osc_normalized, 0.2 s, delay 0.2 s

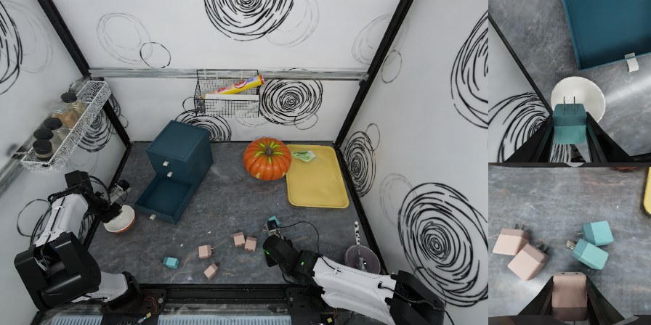R 180 -162 38, 61 23 -76, 34 -94 -2, 40. L 283 430 119, 35 3 -94, -53 -81 -23, 40. Camera -122 -52 887, 64 -1 -77, -1 -100 1

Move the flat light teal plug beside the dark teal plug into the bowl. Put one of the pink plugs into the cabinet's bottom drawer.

[0.026, 0.153, 0.068, 0.013, -0.009, 0.074, 1.00, 0.001, 0.003, -0.009, -0.003, 0.001, -0.001, 1.00]
